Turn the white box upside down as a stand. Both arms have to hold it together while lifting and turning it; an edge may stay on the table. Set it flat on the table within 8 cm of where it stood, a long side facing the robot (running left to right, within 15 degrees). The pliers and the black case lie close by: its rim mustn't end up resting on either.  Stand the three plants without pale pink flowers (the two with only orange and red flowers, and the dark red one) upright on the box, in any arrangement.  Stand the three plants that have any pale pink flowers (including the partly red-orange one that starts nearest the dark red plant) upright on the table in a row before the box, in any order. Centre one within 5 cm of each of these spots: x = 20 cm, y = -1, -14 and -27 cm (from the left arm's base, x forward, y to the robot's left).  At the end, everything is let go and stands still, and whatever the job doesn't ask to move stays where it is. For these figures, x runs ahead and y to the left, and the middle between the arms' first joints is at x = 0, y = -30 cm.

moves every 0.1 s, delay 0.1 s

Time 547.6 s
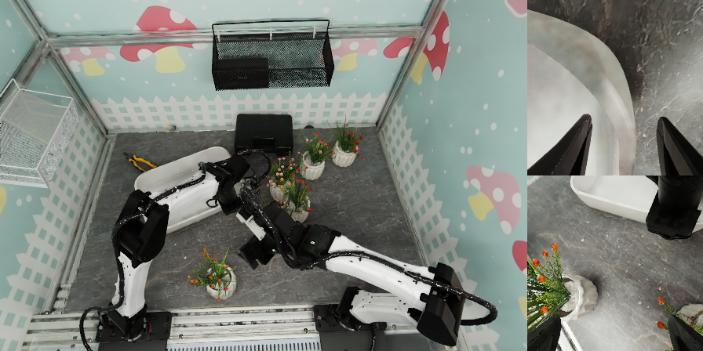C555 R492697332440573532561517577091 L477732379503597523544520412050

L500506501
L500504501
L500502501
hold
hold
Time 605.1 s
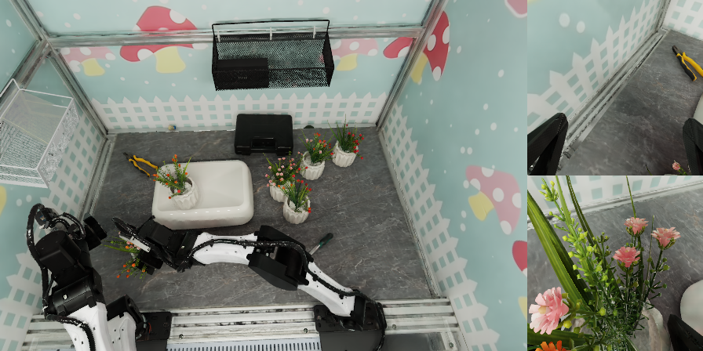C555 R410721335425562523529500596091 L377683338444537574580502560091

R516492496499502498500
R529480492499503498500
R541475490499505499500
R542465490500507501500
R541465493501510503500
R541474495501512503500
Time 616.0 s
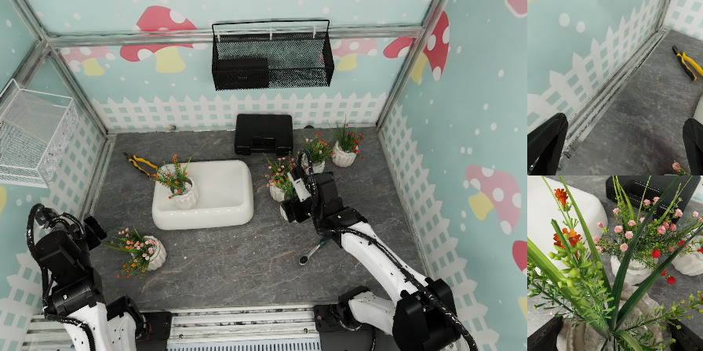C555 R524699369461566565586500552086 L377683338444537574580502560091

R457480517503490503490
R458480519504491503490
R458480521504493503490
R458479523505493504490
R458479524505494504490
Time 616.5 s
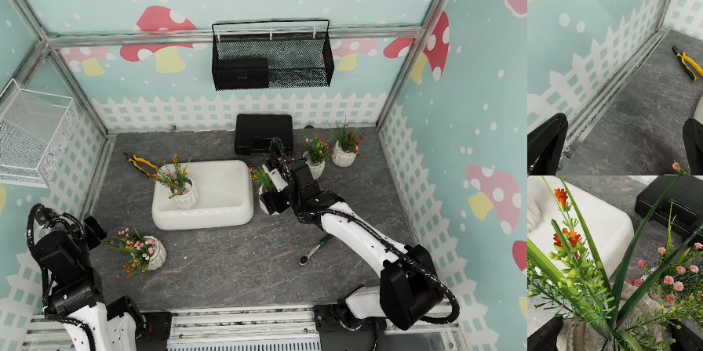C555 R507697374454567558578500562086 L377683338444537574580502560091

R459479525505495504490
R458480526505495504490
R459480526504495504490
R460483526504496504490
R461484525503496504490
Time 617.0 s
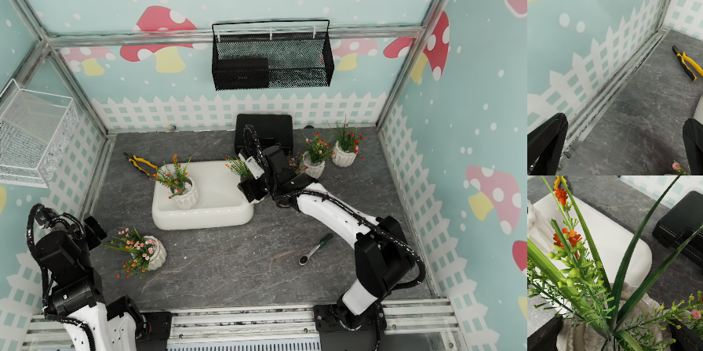C555 R489694384449566555573499568086 L377683338444537574580502560091

R461486524503496504490
R461487524502496503490
R461488524502496503490
R461489523502496503490
R462492523502496503490
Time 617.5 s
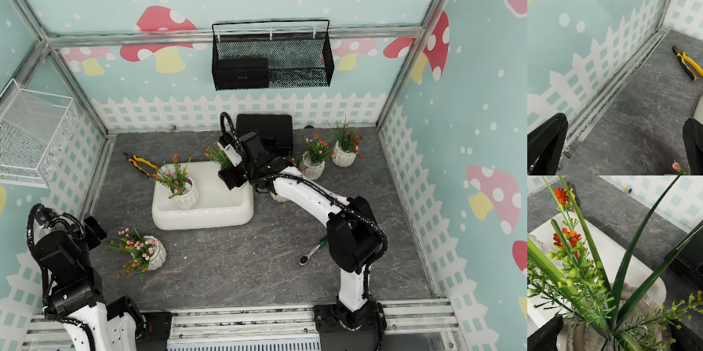C555 R475693393446566553570499572086 L377683338444537574580502560091

R462494522502496503490
R462495523501496503490
R463497522501496503490
R474495514501497503490
R478499512501497502490
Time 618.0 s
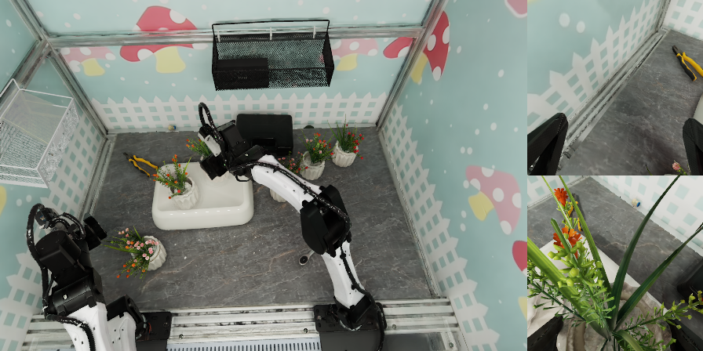C555 R459695403444565552567499574086 L377683338444537574580502560091

R480500510501497502490
R480498512502497503490
R484501508502498503490
R488502505501498503490
R490501503502498503490
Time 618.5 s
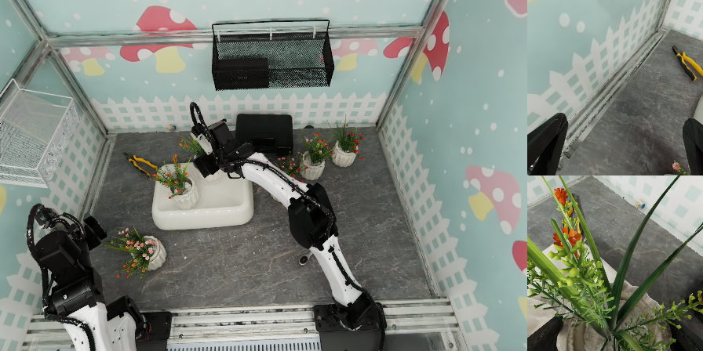C555 R454699406444566550567499575086 L377683338444537574580502560091

R492499503502498504490
R493497503503498504490
R493498503503498504490
R493502503503498504490
R493505502503498504490
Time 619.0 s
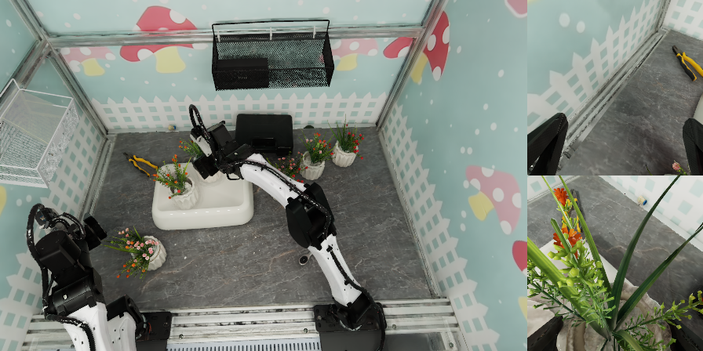C555 R454702406444566550566499575086 L377683338444537574580502560091

R493505502503498504490
R493501502503498504490
R495501501502498503490
R496501500501498502490
R496500500
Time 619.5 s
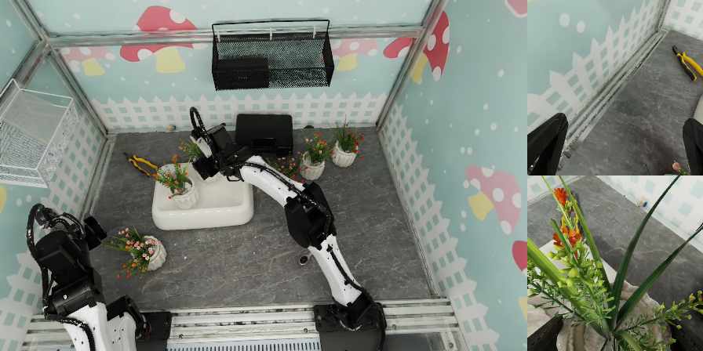C555 R453703407443565551566499575086 L377683338444537574580502560091

R496500500
R496500500
R496500500
R496500500
R497500500
R498500500
hold
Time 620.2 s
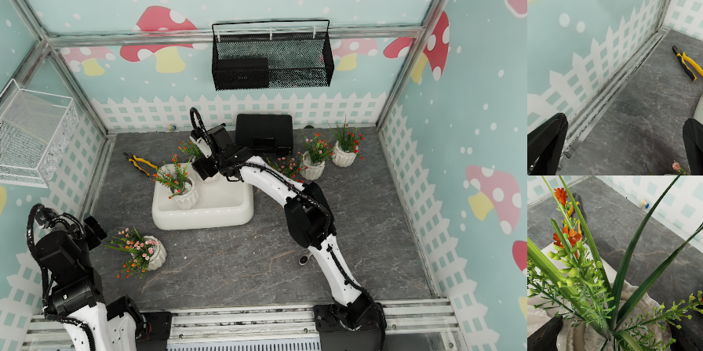C555 R452703406442564550565500576086 L377683338444537574580502560091

hold
hold
hold
R500500500500500500514
R500500500500500500507
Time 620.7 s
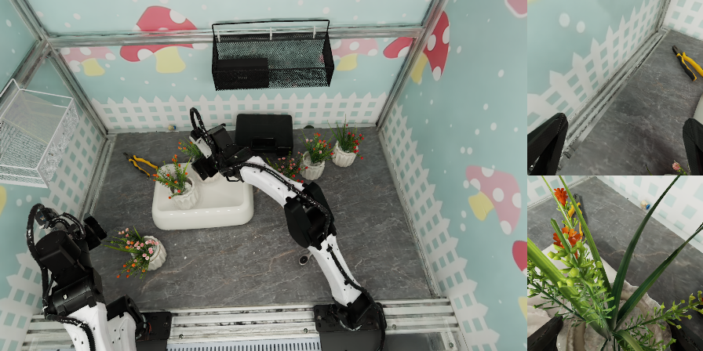C555 R452703406441564550565500576086 L377683338444537574580502560091

R500500500500500500506
R502503498
R503505497
R503506497498500498500
R512496489498501498500
R521487480498502498500
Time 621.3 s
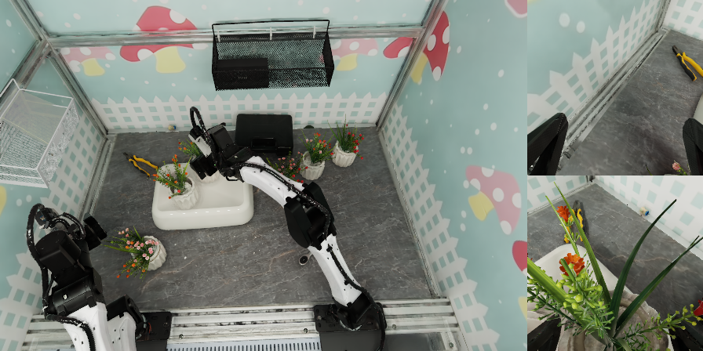C555 R451703407440562551565500576091 L377683338444537574580502560091

R530479473498503499500
R532464472502504501500
R533462474503505503500
R534470476504506503500
R535479479503508503500
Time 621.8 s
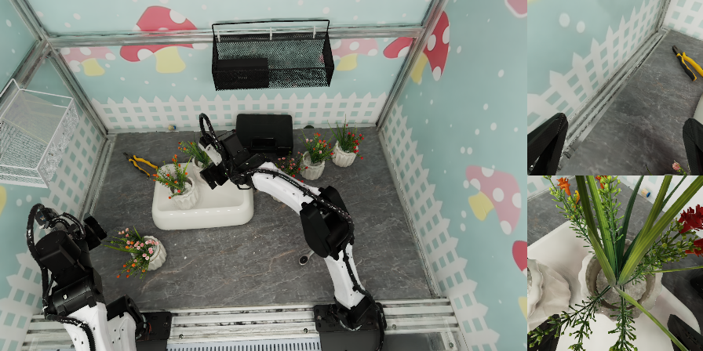C555 R463699394443566549565500576091 L377683338444537574580502560091

R536485480503509502500
R537486482503510503500
R537485483504511503500
R538486485504511504500
R540487486504512504500
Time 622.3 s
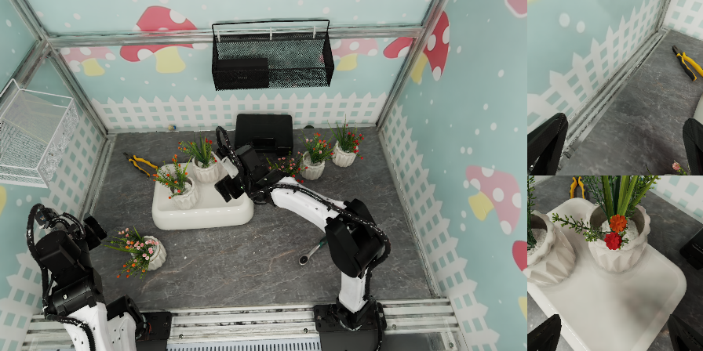C555 R475699384446567552569500572091 L377683338444537574580502560091

R542490488504512503500
R543491489503513503500
R543493491503513503500
R543495491503513503500
R544496492503513502500
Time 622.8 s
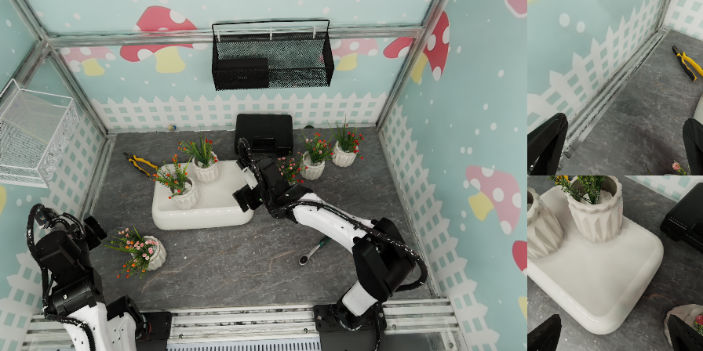C555 R491700377451566557576500565091 L377683338444537574580502560091

R545497492503513502500
R546497494503513502500
R546499496503514502500
R546500498503514502500
R544500500503513502500
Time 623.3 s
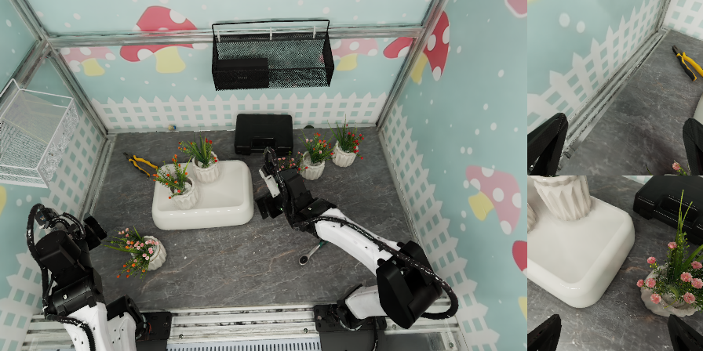C555 R508702372458565563583500555091 L377683338444537574580502560091

R533498501502510501500
R528496503502509501500
R524497503502508501500
R525500502501507501500
R524500502501507501500
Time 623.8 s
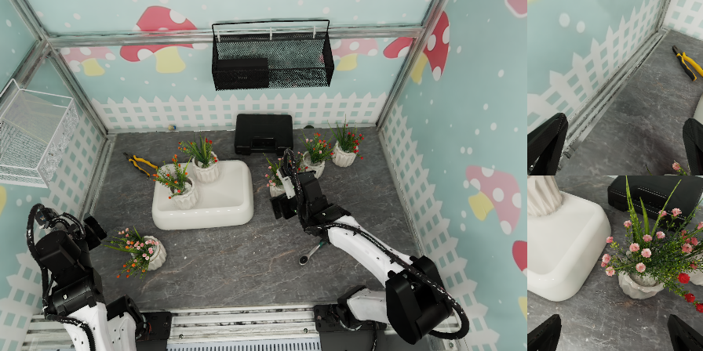C555 R520703373465564568589500545091 L377683338444537574580502560091

R517498501502505501500
R513497501502504501500
R512497502502503501500
R512496503502503501500
R512497503502503501500
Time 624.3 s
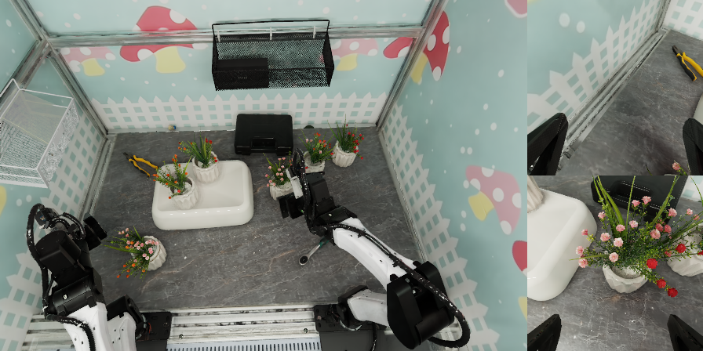C555 R525704374469564570591500541091 L377683338444537574580502560091

R511496502502503501500
R510496501502502501500
R507496501
R505496500
R503496500
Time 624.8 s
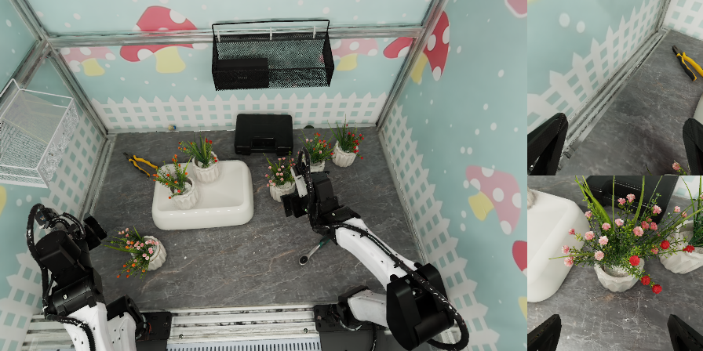C555 R528704375470564570592500539091 L377683338444537574580502560091

R503496500
R503496500
R503496500
R503497500
R502498501
hold
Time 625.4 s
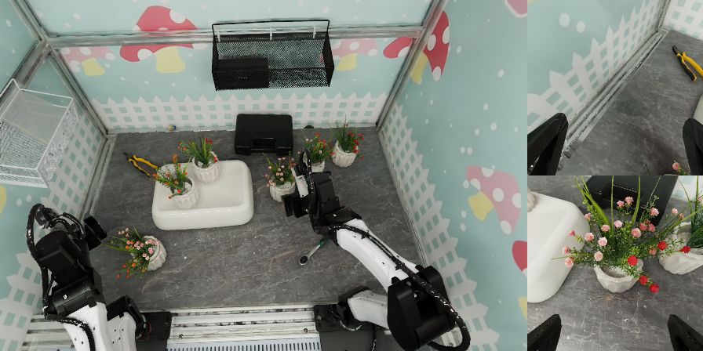C555 R529703375470563572592500539091 L377683338444537574580502560091

hold
hold
hold
R497508510
R494515521
R491522529499501499500
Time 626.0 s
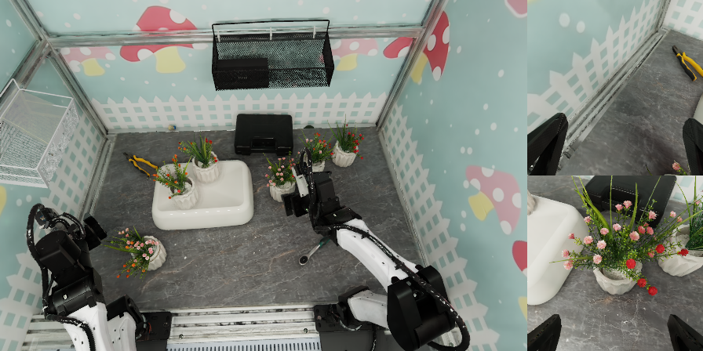C555 R528705377470563572592500539091 L377683338444537574580502560091

R490522534
R488513537503501501500
R486506541506501502500
R486504540506501502500
R487504536506500502500
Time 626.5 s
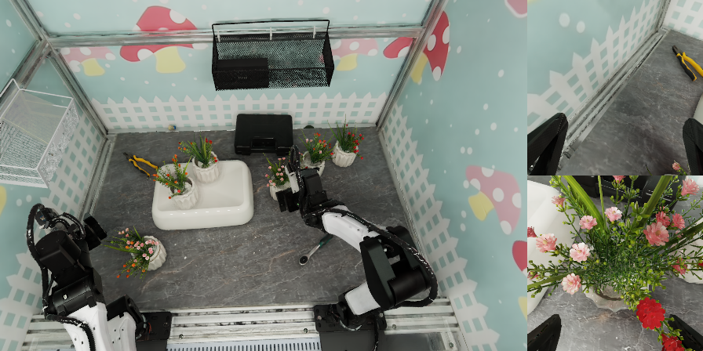C555 R524717387471566569592500538091 L377683338444537574580502560091

R489503531505500502500
R492498523504500502500
R493498520503500501500
R493498518503501501500
R493501518
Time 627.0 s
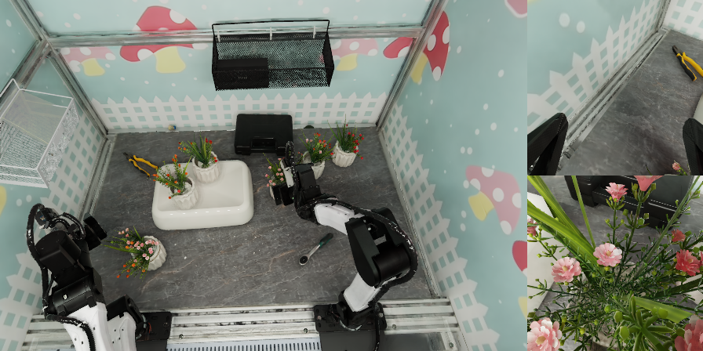C555 R522719394471564571592500538091 L377683338444537574580502560091

R494503515
R494502514
R494501514
R494501515
R494501513
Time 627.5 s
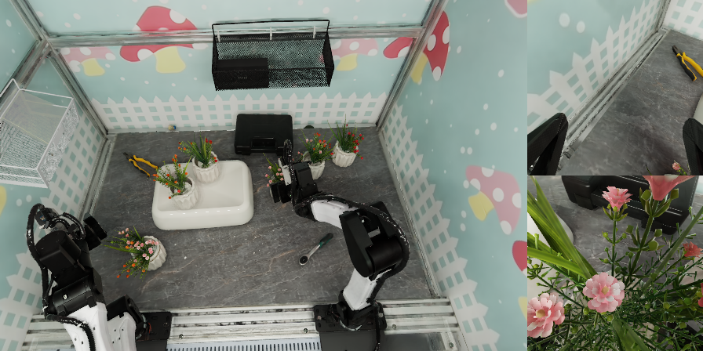C555 R521722397471564571592500538091 L377683338444537574580502560091

R495500511
R496499508
R497498508
R497498507
R497499507
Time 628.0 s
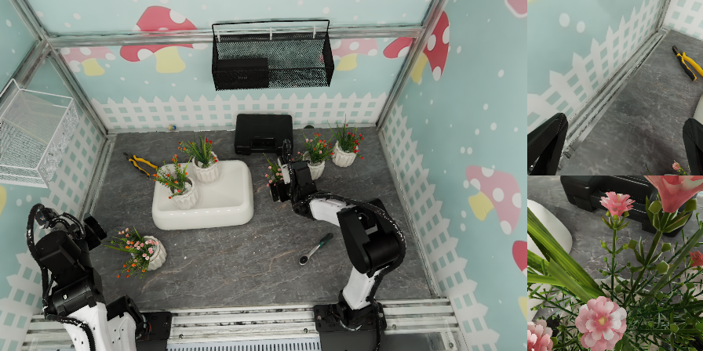C555 R520722398471564571592500538091 L377683338444537574580502560091

R497499505
R499500503
hold
hold
hold
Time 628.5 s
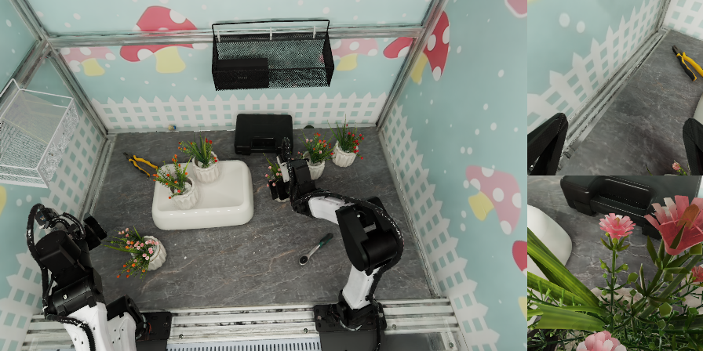C555 R519722400471563572592500538091 L377683338444537574580502560091

hold
R500500500500500500472
R500500500500500500472
R500500500500500500480
R500500500500500500480
R500500500500500500480
R496477495500498500490
R491455491500497500490
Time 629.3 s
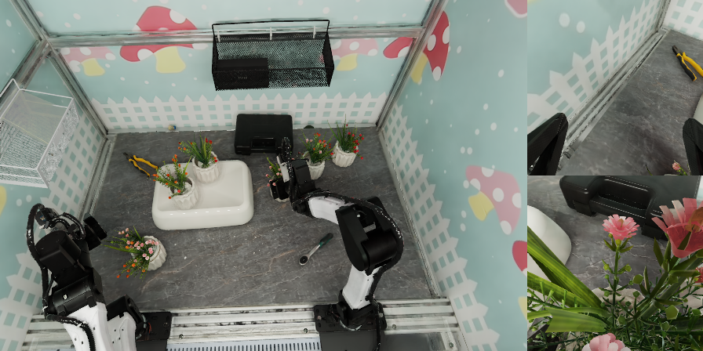C555 R519722400471563572593500538084 L377683338444537574580502560091

R481438480500493500490
R470424473503490502490
R464430469504488502490
R465445467503487502490
R468464466501488500490
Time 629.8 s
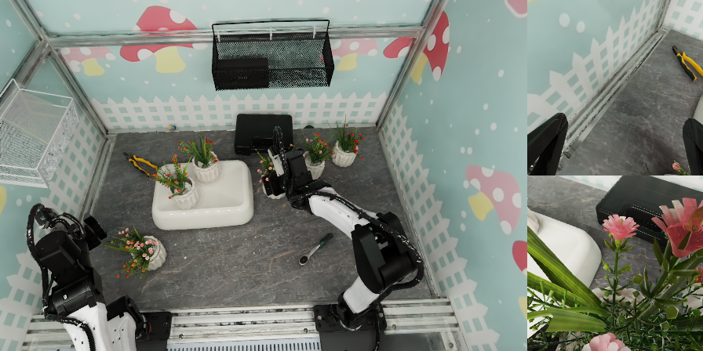C555 R511703392464564569589500546084 L377683338444537574580502560091

R470472467500488500490
R468471468502488501490
R466466470504488503490
R465464471505488504490
R464465472506488504490
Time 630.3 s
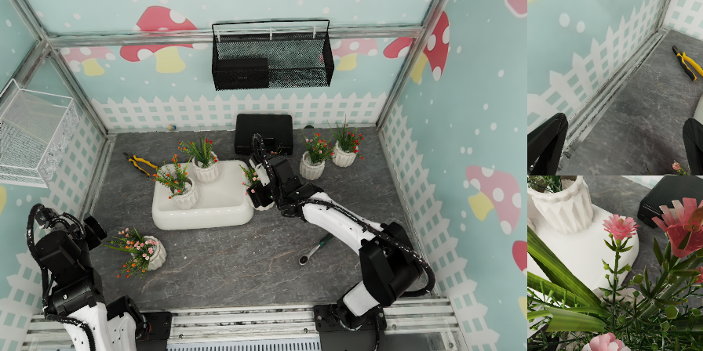C555 R498700379456568559581500559084 L377683338444537574580502560091

R464469473506489504490
R464471473505489504490
R464474473505489504490
R464475475505490505490
R464480475505490505490
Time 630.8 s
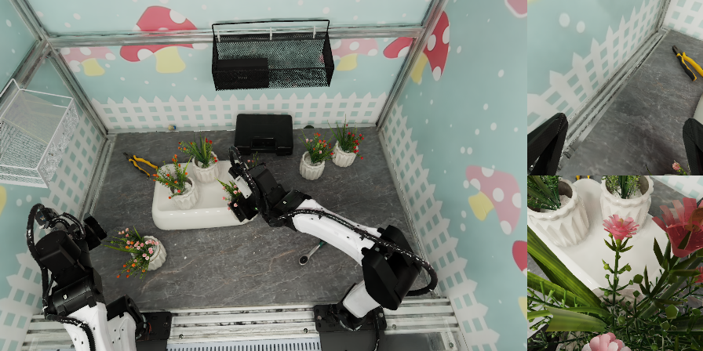C555 R482696365446567551568500573084 L377683338444537574580502560091

R463484475504490505490
R462489477504490505490
R460491479504490505490
R459492480504491506490
R458491481505491507490
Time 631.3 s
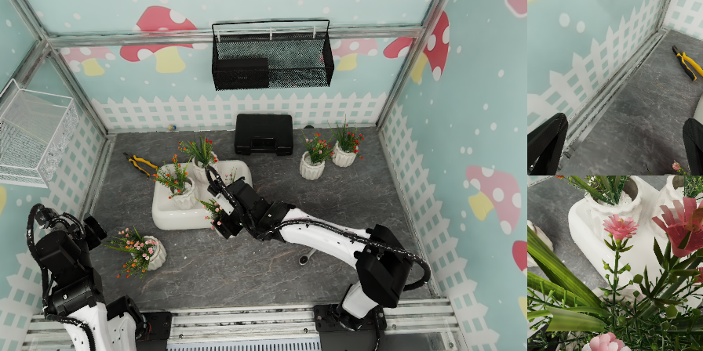C555 R471699353441569542558500581084 L377683338444537574580502560091

R457491482505491508490
R457492483505491508490
R457495484505491508490
R457497484505491508490
R459501485504491509490
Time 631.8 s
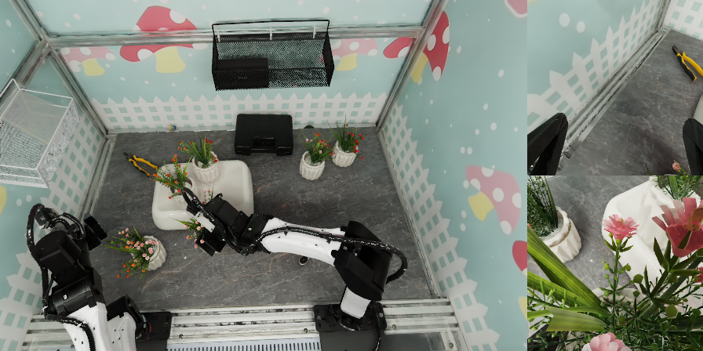C555 R457708342437570533546500589084 L377683338444537574580502560091

R460503486504492509490
R469494492504494509490
R473495494504494509490
R475494496504495510490
R475497495504495510490
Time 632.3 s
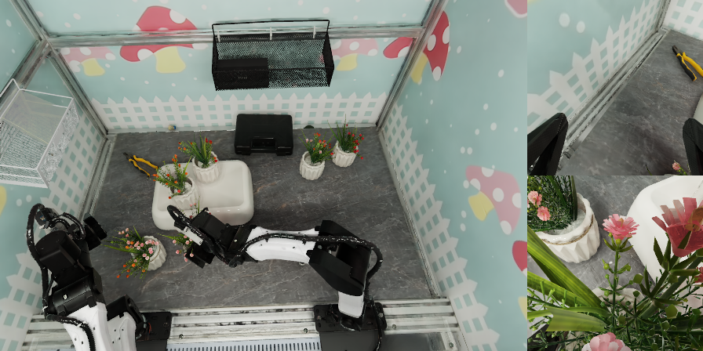C555 R450716338435570530541499591084 L377683338444537574580502560091

R480496494503495508490
R485497495503496507490
R489497497503497507490
R491499497502497507490
R493502496502497506490
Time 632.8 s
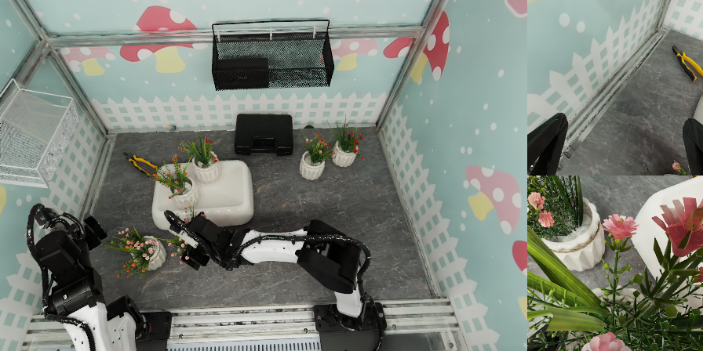C555 R445719337432567530540500592084 L377683338444537574580502560091

R494502496502497505490
R493500496502497505490
R493499496502497505490
R494501495501497505490
R495501495501497504490
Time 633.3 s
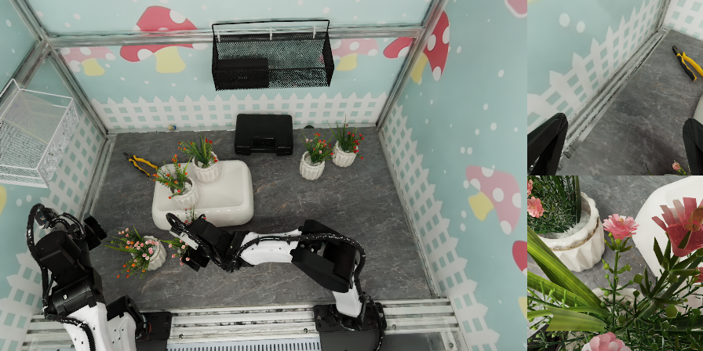C555 R445722338431565530540500592084 L377683338444537574580502560091

R497501494501497503490
R498500494501497502490
R498500494500497502490
R498500494500497502490
R498500493500497502490
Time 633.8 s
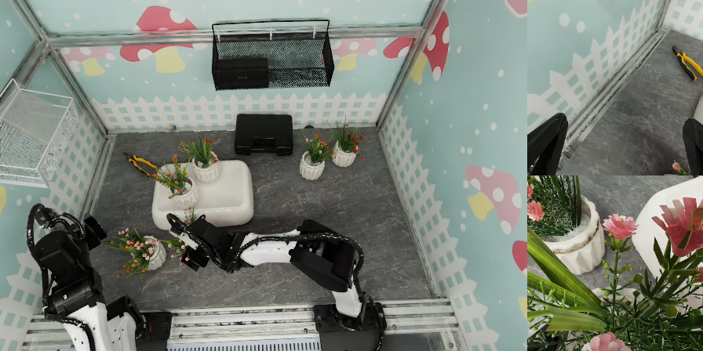C555 R444722338430564531540500592084 L377683338444537574580502560091

R499500494
R499500495
R500500496
R500500497
R501500497
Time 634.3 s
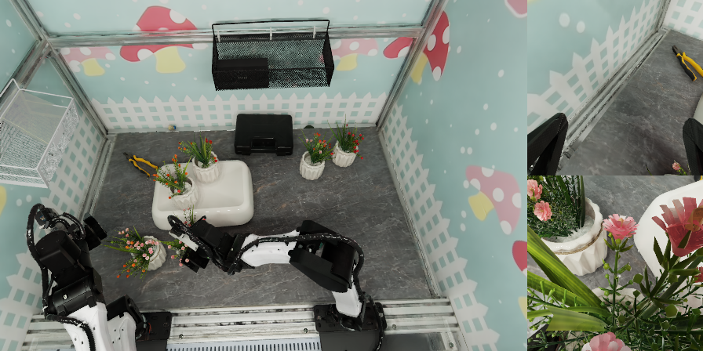C555 R444722337428563530539499592084 L377683338444537574580502560091

R501500498
R501500498
R501500498
hold
hold
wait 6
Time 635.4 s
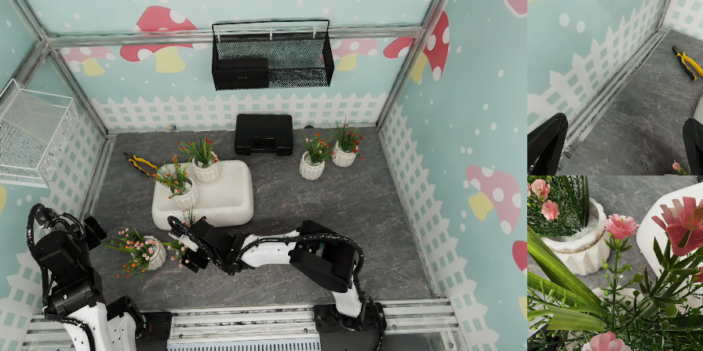C555 R443722336428563529537500593084 L377683338444537574580502560091

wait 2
R501500501500501499514
R501500501500501499509
R501500502500501499508
R500499503
R500497504
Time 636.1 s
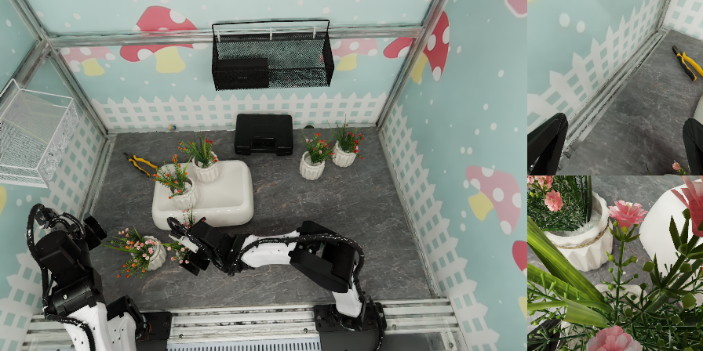C555 R444723335429564528537500593091 L377683338444537574580502560091

R499497504
R513484498501503501500
R527470491501505501500
R538467489501509501500
R541473490501513500500
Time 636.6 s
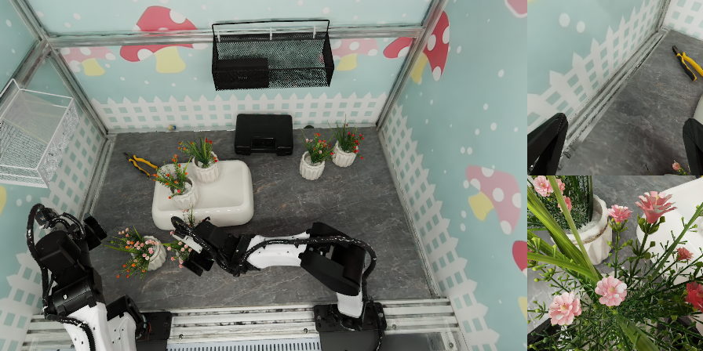C555 R449717334428563529538501592091 L377683338444537574580502560091

R544489496500516498500
R548503501499518495500
R550506508499519495500
R549503512500520496500
R549502517501520497500
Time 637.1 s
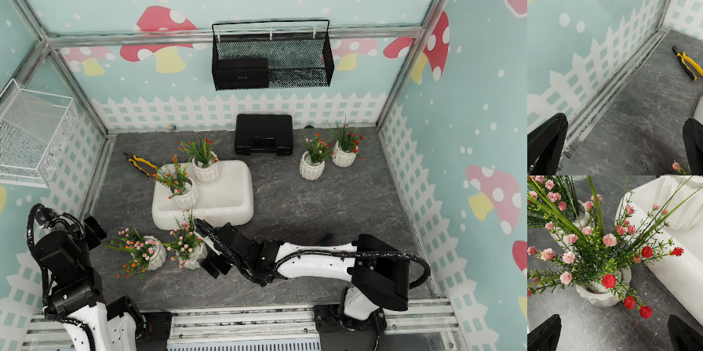C555 R465708331433562541553501585091 L377683338444537574580502560091

R549502520501520497500
R549504523501519497500
R549505525500519497500
R548505526500518497500
R547505526500517496500
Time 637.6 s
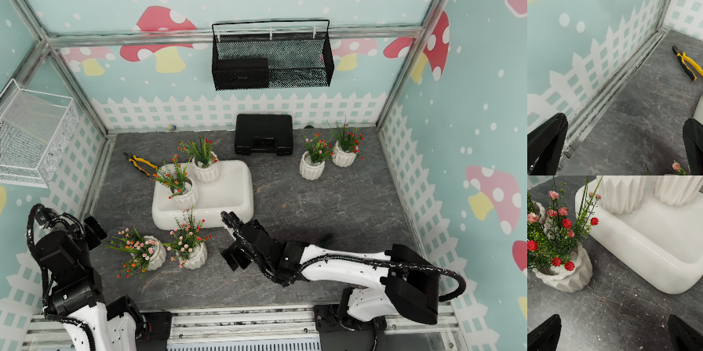C555 R483706339443561555571502571091 L377683338444537574580502560091

R546505526500516496500
R545506526500515496500
R544507526500514496500
R543507526500513496500
R541506526500512496500
